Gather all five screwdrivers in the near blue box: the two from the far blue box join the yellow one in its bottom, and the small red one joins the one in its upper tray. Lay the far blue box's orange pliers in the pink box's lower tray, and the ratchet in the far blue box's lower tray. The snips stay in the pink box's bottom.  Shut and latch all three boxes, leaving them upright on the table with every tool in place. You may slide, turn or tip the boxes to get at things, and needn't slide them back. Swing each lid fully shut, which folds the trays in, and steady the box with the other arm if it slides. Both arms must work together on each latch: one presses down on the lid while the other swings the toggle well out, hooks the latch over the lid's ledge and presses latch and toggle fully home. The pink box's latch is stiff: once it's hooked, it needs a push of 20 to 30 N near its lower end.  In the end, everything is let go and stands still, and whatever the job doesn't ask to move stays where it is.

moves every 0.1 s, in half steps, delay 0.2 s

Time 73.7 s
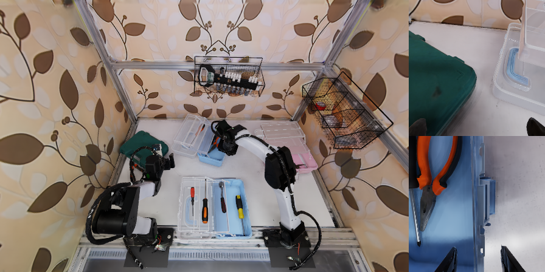C551 R532706384498596528594512467040 L445698374502541591600490502093

R499532503
R502524499498496501461
R501518497498496501461
R501514497498496501483
R501514496498498501491
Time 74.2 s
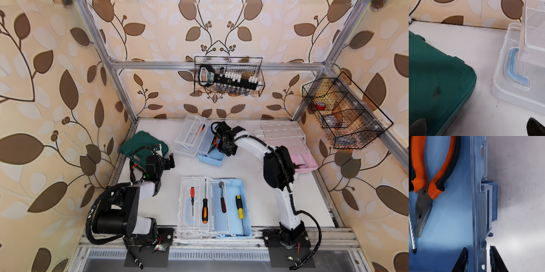C551 R531709385498596528594511467013 L445698374502541591600490502093

R501514496498498501492
R501514496498498501492
R501514496
R501514497
R501514496
R501514496
R501514496
R501514496
R501514496
R501514496
R501514496
R501514496
R501514497
R501514497
R502506493499500504492
R503500491501502508492
R506500479498508507492
R508500468497512505492
R510500454497520503492
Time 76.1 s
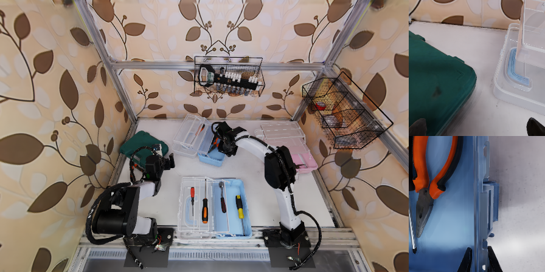C551 R532709385496595530594513468009 L445698374502541591600490502093

R513500443494526502492
R513498437494532502492
R511498431494534502492
R508498430492536503491
R506498429492536503491
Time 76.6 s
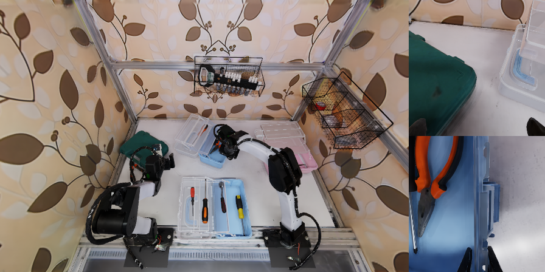C551 R533709381498595533590516460010 L445698374502541591600490502093

R505498431492538503491
R505498431492538503491
R505498433490534501491
R504498435490530501491
R505496439490524501491
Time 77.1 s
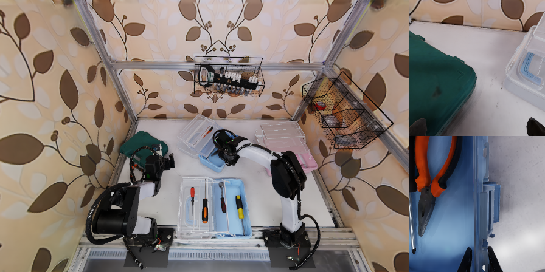C551 R533709373503594533582517445010 L445698374502541591600490502093

R506496443490522501491
R509496451490516501491
R508500455490514501491
R509502457487514500491
R508506466487512498491
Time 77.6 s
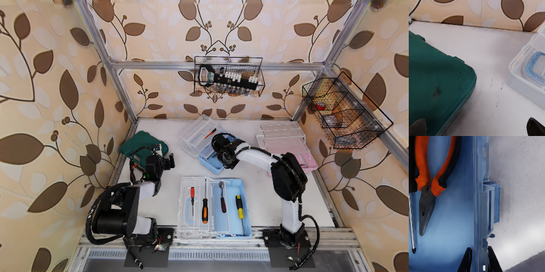C551 R533709368506594533576517438010 L445698374502541591600490502093

R508508472486510496491
R509510476486510496491
R509508476486508496531
R509510476486508496531
R507508477489506497523
